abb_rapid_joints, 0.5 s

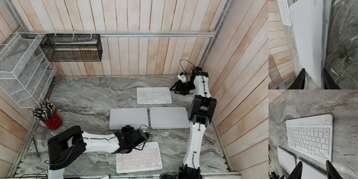R joints -16 146 135 -70 -40 -7, 531 -344 85, 28 59 -75, -1 -78 -62, 41. L joints -67 114 64 -12 -45 38, 275 -35 51, 78 -2 -63, -63 3 -78, 32. Camera -119 -60 908, 63 -2 -78, -2 -100 0
T_ROB_R: MoveAbsJ [-16.0,146.2,134.9,-70.0,-40.3,-6.9], vmax, fine, tool0;
T_ROB_R: g_MoveTo 41.2;
T_ROB_L: MoveAbsJ [-66.5,114.0,63.9,-11.9,-44.6,37.5], vmax, fine, tool0;
T_ROB_L: g_MoveTo 31.8;

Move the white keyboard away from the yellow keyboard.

T_ROB_R: g_MoveTo 42.1;
T_ROB_L: MoveAbsJ [-66.6,113.0,63.2,-13.6,-43.5,37.2], vmax, fine, tool0;
T_ROB_L: g_MoveTo 32.4;
